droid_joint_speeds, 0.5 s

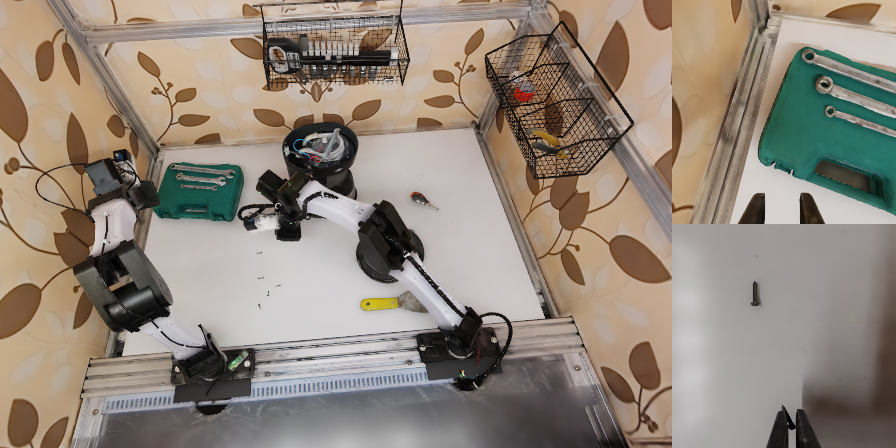R joints 48 146 132 -64 -10 -42, 332 127 40, 0 29 -96, 100 4 2, 5. L joints 25 95 73 -25 11 11, 424 474 173, 69 13 -71, 18 -98 -1, 19. Camera -190 -1 956, 52 -2 -86, -8 -100 -2

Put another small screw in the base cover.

[0.00, -0.59, -0.92, 0.27, 0.03, 0.01, 1.00, 0.00, 0.00, 0.00, 0.00, 0.00, 0.00, 0.80]
